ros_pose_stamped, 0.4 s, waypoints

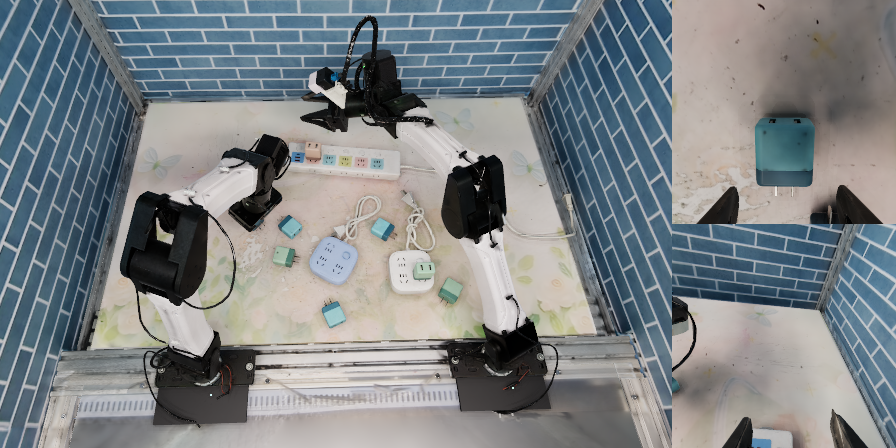R 527 82 208, 17 95 -27, 97 -12 21, 47. L 339 216 54, 16 19 -97, 77 -64 0, 59. Camera -131 50 901, 46 -3 -89, -3 -100 1
right_pose: {position: {x: 0.5267, y: 0.0824, z: 0.2082}, orientation: {x: -0.550, y: -0.575, z: -0.505, w: 0.333}}
right_gripper: {position: 0.0469}
left_pose: {position: {x: 0.3393, y: 0.2163, z: 0.0544}, orientation: {x: -0.898, y: -0.422, z: -0.115, w: 0.052}}
left_gripper: {position: 0.0595}

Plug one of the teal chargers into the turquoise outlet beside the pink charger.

right_gripper: {position: 0.0472}
left_pose: {position: {x: 0.3408, y: 0.2225, z: 0.0253}, orientation: {x: -0.899, y: -0.418, z: -0.114, w: 0.054}}
left_gripper: {position: 0.0598}
